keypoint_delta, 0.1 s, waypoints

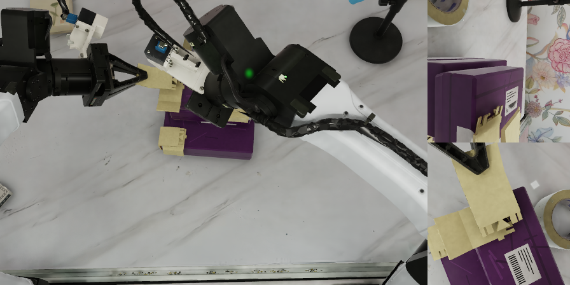R -22 625 329, -41 81 42, 45 -22 86, 0. L -122 661 366, 87 42 25, 44 -90 -2, 2. Camera 851, 0 94 35, 100 0 0

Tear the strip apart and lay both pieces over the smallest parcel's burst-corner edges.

R504498509468485490467487492 L504500500501497496505489497
